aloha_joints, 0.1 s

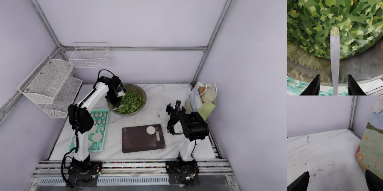R joints 6 105 24 68 25 4, 412 -328 83, 92 -33 -19, -33 -94 2, 93. L joints -22 122 121 -87 0 18, 383 143 144, 2 -2 -100, -65 -76 0, 41. Camera -131 -60 876, 64 -1 -77, -1 -100 0
[-0.388, 2.130, 2.109, -1.522, 0.005, 0.321, 0.44, 0.100, 1.832, 0.427, 1.193, 0.441, 0.070, 1.00]

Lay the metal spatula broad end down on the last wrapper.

[-0.390, 2.139, 2.115, -1.530, 0.003, 0.318, 0.43, 0.100, 1.832, 0.427, 1.193, 0.441, 0.070, 1.00]
